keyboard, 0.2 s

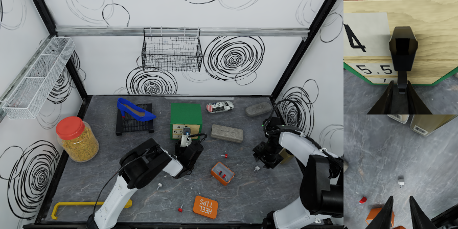R 401 791 393, 7 100 5, 59 0 -81, 34. L 71 828 538, -1 34 94, 100 2 0, 27. Camera 861, 1 76 64, 100 -1 0

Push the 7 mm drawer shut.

L> a2 r2 s12 q1
